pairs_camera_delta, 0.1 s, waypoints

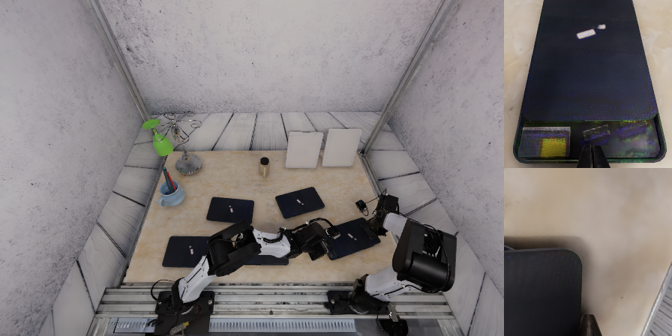R 527 260 920, 31 36 88, 85 -52 -9, 0. L 294 313 864, 74 24 63, 30 72 -63, 0. Camera 891, -1 -65 -76

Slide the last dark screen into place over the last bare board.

R: position x=-4 y=+2 z=-3 rotation rx=+0.8 ry=+1.8 rz=-0.2 | L: position x=+0 y=-23 z=-27 rotation rx=+1.6 ry=+3.0 rz=-2.6
